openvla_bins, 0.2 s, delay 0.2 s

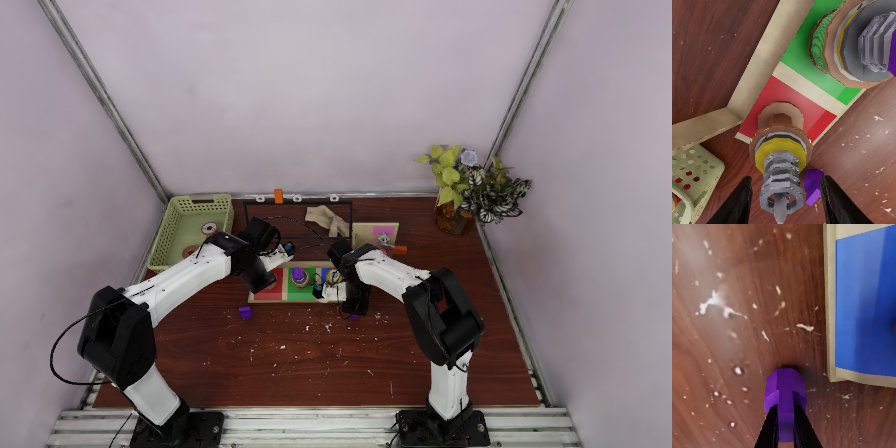R 54 235 910, 1 63 77, 16 -77 62, 8. L -203 143 892, 1 35 94, 55 78 -30, 49. Camera 900, -1 -63 -77

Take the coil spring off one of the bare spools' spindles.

128 128 128 128 128 128 0 128 128 128 128 128 128 137
